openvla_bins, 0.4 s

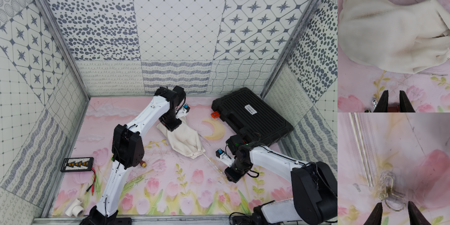R 297 297 868, 0 64 77, 78 -47 40, 36. L 9 79 920, 5 58 81, 64 61 -47, 15. Camera 883, 0 -64 -77

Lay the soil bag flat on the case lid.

123 94 107 128 125 133 205 86 138 114 124 133 141 255
